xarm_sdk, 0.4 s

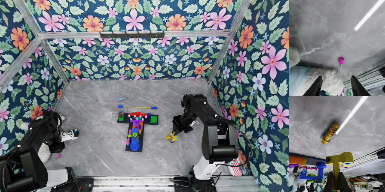R 235 -225 106, -24 42 -87, -87 -50 0, 10. L 172 413 72, -9 23 -97, -84 -54 -5, 48. Camera -119 -67 883, 62 1 -78, 0 -100 -1
right.set_servo_cartesian([234.6, -224.5, 105.7, 179.9, 29.1, -60.1])
right.set_gripper_position(95)
left.set_servo_cartesian([172.3, 412.7, 72.4, -177.1, 13.9, -56.7])
left.set_gripper_position(441)

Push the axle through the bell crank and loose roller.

right.set_gripper_position(0)
left.set_servo_cartesian([159.6, 414.8, 54.1, -179.8, 14.7, -56.9])
left.set_gripper_position(446)
